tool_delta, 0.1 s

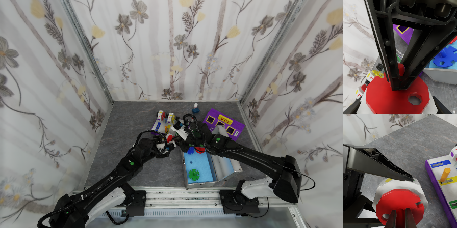R 21 661 361, -77 55 32, 47 15 87, 12. L -14 684 365, 67 35 66, 36 62 -70, 75. Camera 901, 1 77 63, 100 -1 0

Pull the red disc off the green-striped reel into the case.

R502498486500504500488 L469501501501484497460
